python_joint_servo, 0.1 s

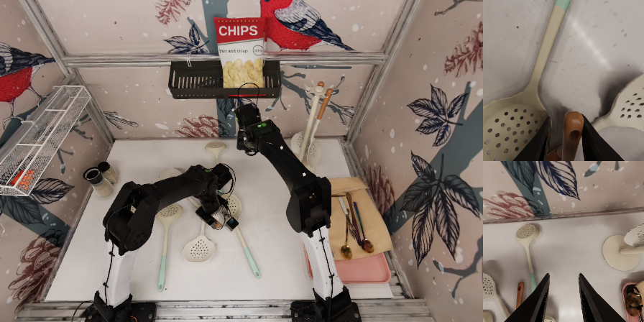R joints 28 131 132 -56 16 25, 531 -92 194, 61 1 -79, -6 -100 -6, 41. L joints -38 123 92 -60 12 96, 293 34 33, -15 -14 -98, -73 69 1, 38. Camera -113 -56 874, 64 0 -77, -1 -100 0
right.servo_j([0.482, 2.284, 2.312, -0.984, 0.279, 0.436])
right.gripper.move(0.041)
left.servo_j([-0.655, 2.139, 1.598, -1.051, 0.211, 1.671])
left.gripper.move(0.038)

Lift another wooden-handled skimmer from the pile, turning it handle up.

right.gripper.move(0.042)
left.servo_j([-0.653, 2.111, 1.596, -1.045, 0.229, 1.675])
left.gripper.move(0.037)
